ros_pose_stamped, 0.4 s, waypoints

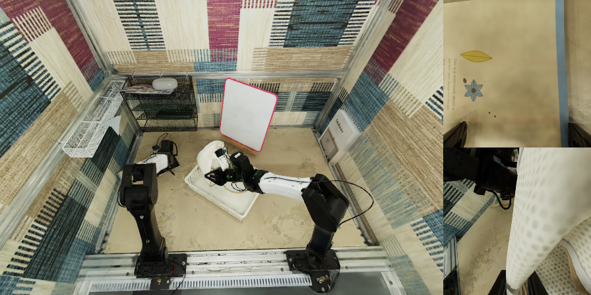R 320 112 151, 28 87 -41, 67 -48 -56, 21. L 451 369 19, 37 36 -85, 58 -81 -9, 92. Camera -111 59 880, 63 -1 -78, -3 -100 -1
right_pose: {position: {x: 0.3201, y: 0.1115, z: 0.1512}, orientation: {x: -0.804, y: -0.247, z: -0.311, w: 0.443}}
right_gripper: {position: 0.0211}
left_pose: {position: {x: 0.4506, y: 0.3692, z: 0.0186}, orientation: {x: -0.921, y: -0.281, z: -0.240, w: 0.124}}
left_gripper: {position: 0.0924}

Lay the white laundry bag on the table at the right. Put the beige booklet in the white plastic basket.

right_pose: {position: {x: 0.3178, y: 0.1099, z: 0.1711}, orientation: {x: -0.795, y: -0.249, z: -0.324, w: 0.449}}
right_gripper: {position: 0.0000}
left_pose: {position: {x: 0.4362, y: 0.3708, z: 0.0168}, orientation: {x: -0.930, y: -0.269, z: -0.214, w: 0.131}}
